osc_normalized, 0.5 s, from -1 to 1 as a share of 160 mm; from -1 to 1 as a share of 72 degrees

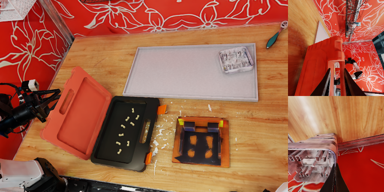R 273 -517 151, -1 0 -100, 97 -25 -1, 2. L 250 310 195, 70 -70 -13, -1 -19 98, 32. Camera -92 -191 705, 53 32 -79, 19 -95 -26

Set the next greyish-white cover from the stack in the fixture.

[0.104, 0.628, 0.104, 0.003, -0.022, 0.021, 1.00, 0.000, 0.000, 0.000, 0.000, 0.000, 0.000, 0.31]
